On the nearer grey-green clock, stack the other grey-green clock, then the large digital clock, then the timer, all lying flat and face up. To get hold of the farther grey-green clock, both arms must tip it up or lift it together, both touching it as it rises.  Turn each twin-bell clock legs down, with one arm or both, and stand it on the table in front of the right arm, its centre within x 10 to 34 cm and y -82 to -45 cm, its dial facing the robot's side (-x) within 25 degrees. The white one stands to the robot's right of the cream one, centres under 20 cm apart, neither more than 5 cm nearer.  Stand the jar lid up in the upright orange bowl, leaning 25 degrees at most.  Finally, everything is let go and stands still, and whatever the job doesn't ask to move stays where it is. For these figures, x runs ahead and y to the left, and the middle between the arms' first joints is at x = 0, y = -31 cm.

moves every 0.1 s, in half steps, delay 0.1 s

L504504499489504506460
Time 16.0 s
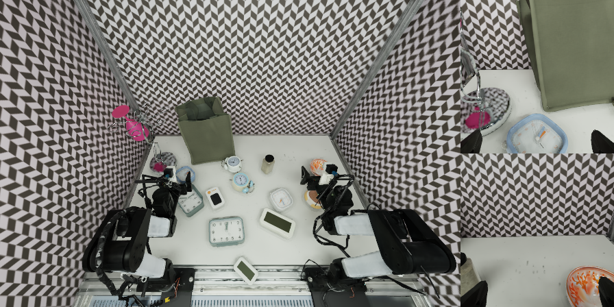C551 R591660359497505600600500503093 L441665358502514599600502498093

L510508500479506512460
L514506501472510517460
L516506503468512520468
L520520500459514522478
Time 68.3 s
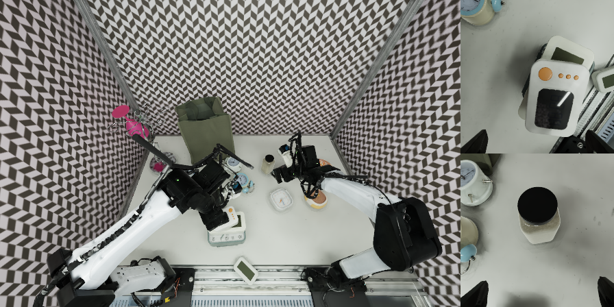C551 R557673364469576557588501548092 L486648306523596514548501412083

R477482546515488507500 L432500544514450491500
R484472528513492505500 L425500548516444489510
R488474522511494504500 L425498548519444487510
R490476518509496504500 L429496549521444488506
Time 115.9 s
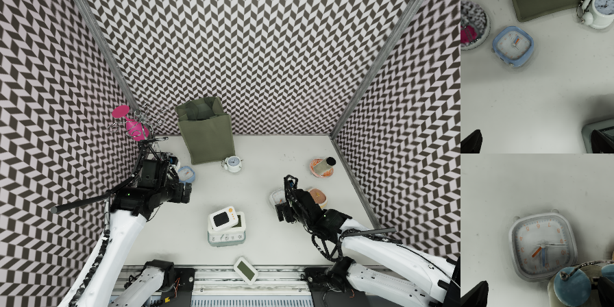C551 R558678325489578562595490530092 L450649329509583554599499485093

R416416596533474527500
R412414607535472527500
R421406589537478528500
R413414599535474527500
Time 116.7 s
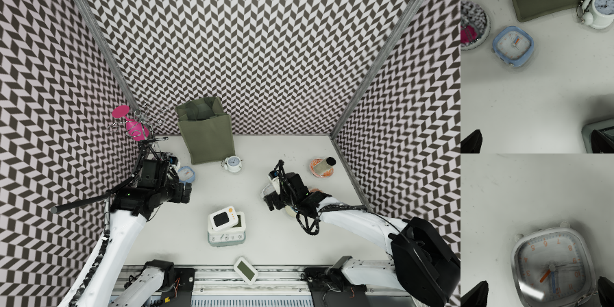C551 R546682338472580552586497551092 L450649329509583554599499485093

R423418601537476521500
R419424610535472521500
R427422604535478521500
R422424609535474521500
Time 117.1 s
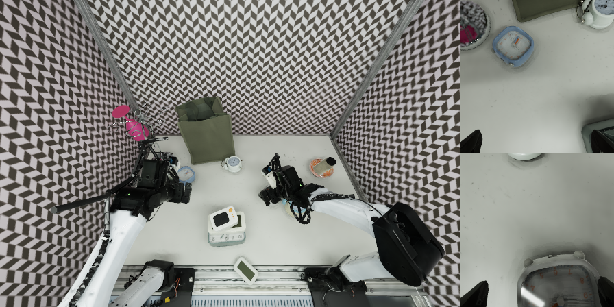C551 R540683345464580547580500560092 L450649329509583554599499485093

R420426609533470519500
R427426600533476519500
R427434600531474516500
R426442598528468516500
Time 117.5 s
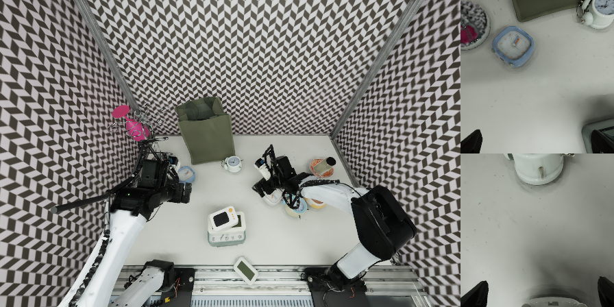C551 R534684353457579543573502569092 L450649329509583554599499485093

R419444612528466516500
R418448616526464515500
R423450603524464513500
R429450592524466513500
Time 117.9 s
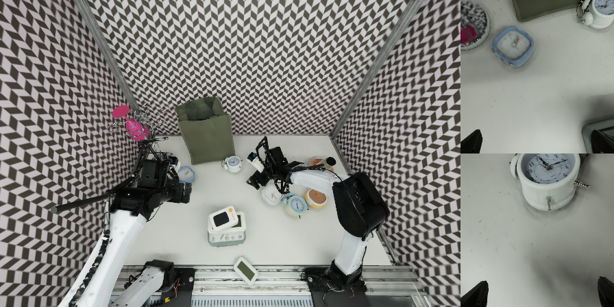C551 R525685366449579534560505580092 L450649329509583554599499485093

R441450574524474513500
R448454565524478513500
R453454564524482513500
R452452568524484513500
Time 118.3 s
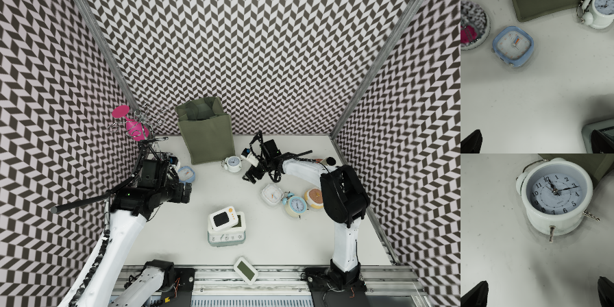C551 R520687371445579527551507586092 L450649329509583554599499485093

R457450565524486511500
R459450561526488511500
R460450559526488513500
R462452560526488513500
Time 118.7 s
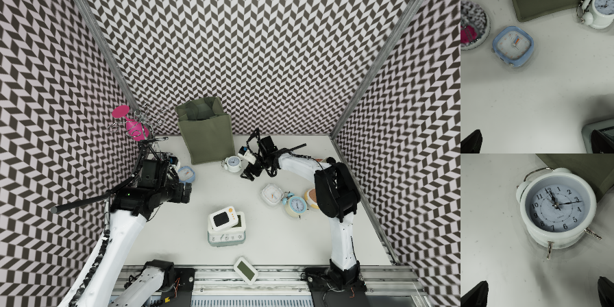C551 R518687373443579523546507588092 L450649329509583554599499485093

R461454562526490513500
R464452558526492513500
R467452553526494513500
R470450551526496513500
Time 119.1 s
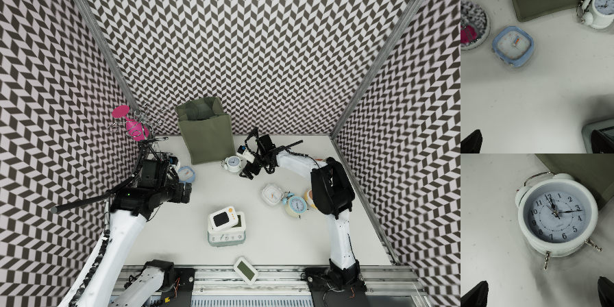C551 R517688375442579521544508590092 L450649329509583554599499485093

R470448551526496513500
R470448551526496513500
R472448551528498514500
R475454546526498511500
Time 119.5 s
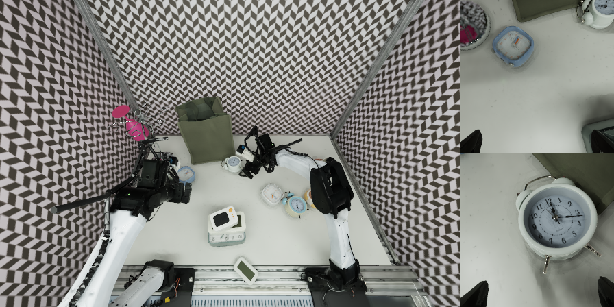C551 R516686376442578521542507590092 L450649329509583554599499485093

R481464537520498510500
R484470529517500507500
R488480522513500507500
R493492513507500504500
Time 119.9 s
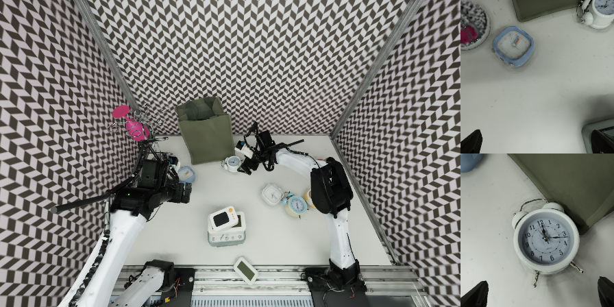C551 R514682381439574526541502591092 L450649329509583554599499485093

R497498506
hold
hold
R500504498
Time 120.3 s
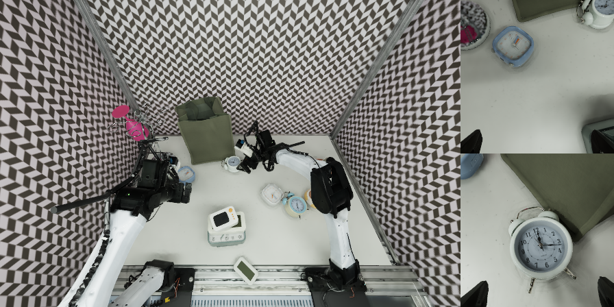C551 R513681382437573529541500591092 L450649329509583554599499485093

R501506496
R500504498
R502504498
R502504498
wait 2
R484518509
R468532520
R458544526
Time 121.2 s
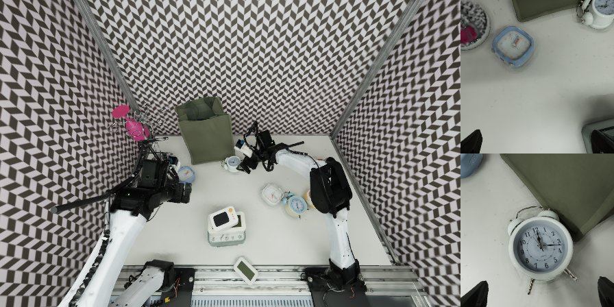C551 R513682383438573528541500591092 L450649329509583554599499485093

R451546523
R449538519
R449530523
R463516521506506501500
